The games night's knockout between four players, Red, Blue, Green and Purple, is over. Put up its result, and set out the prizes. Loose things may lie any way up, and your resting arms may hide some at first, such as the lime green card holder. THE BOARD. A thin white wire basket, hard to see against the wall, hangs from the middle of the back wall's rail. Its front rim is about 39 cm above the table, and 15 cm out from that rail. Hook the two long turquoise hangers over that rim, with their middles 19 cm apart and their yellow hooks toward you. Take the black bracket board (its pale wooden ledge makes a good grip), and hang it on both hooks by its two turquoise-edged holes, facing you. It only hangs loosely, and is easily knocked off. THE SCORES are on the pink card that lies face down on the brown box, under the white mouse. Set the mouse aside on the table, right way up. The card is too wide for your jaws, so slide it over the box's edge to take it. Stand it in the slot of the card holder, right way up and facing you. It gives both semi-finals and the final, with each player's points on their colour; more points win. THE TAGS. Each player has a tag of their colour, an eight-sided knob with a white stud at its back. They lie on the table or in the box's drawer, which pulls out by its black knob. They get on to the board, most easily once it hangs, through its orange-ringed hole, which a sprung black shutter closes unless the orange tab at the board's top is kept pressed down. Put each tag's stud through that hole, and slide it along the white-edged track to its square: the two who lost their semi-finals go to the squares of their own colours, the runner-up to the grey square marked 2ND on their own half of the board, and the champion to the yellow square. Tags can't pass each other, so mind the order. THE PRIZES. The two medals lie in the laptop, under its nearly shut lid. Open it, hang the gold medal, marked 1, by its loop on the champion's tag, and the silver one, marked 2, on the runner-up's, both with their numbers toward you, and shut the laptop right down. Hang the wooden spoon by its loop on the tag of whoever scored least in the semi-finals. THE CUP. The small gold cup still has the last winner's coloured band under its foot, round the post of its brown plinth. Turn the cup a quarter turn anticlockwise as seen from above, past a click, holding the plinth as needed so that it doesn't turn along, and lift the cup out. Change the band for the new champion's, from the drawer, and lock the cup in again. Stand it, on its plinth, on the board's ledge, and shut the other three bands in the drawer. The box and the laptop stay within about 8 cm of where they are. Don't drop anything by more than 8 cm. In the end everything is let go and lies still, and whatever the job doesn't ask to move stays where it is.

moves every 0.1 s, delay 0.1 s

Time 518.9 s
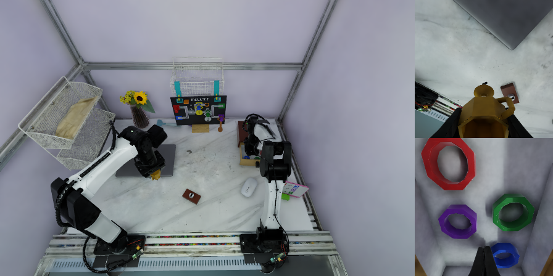C551 R561718387498600496490496401000 L445677339504600499578498563044

R497484494
R497480495
R497483496500499500540
R497485497501499500540
R497488497501499500529
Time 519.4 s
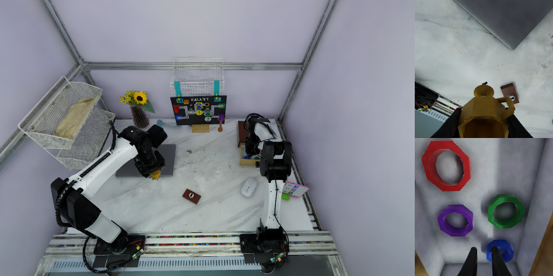C551 R561715386498600494490494401039 L445677339504600499578498563044

R498489498501499500506
R498489498
R498489499
R498490500
R499490501
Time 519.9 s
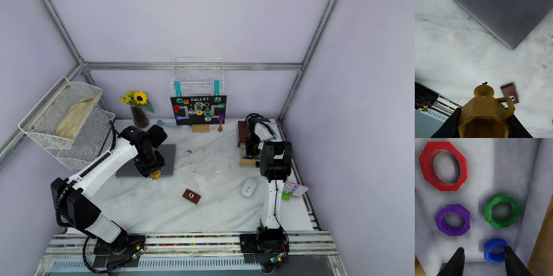C551 R561715385498600493490493401045 L445677339504600499578498563044

R499491501
R499494501
hold
hold
R499502500
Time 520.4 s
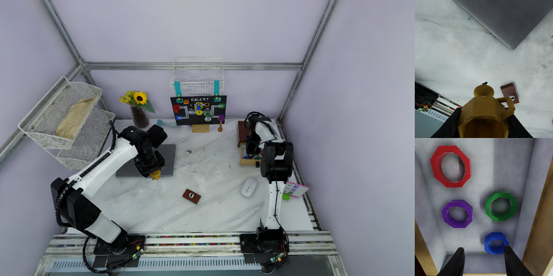C551 R561712386498600495491495401045 L445677339504600499578498563044

R499502500
R499502500
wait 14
R497503496500501500480
R493505493500501500480
R490506489500501500472
R489504488500501500482
R492501493502502500484
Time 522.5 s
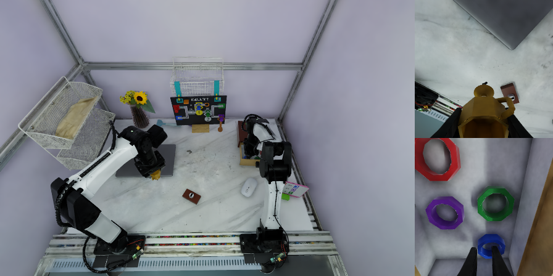C551 R558716382498600492492492401006 L445677339504600499578498563044

R496501497503503500495
R499504499503503500500
R500507499502502500500
R500504500
hold
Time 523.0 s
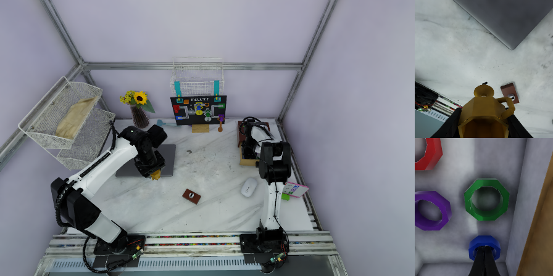C551 R557718382498600494491494401000 L445677339504600499578498563044

R505500504
R510500508
R514501512
R516502515
R515508508
